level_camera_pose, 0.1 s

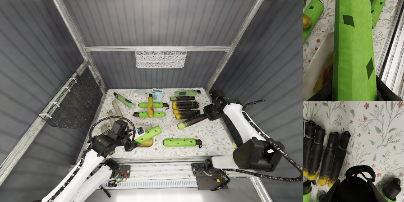R 404 629 373, 12 96 26, 34 21 -92, 40. L -96 632 200, 56 79 26, 41 1 -91, 54. Camera 795, -1 77 63, 100 1 0
R601657343512596526534521408040 L476658300556579526541501409054

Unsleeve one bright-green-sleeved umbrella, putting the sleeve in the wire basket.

R602659344513596524530519407000 L469652305550579535552505414014
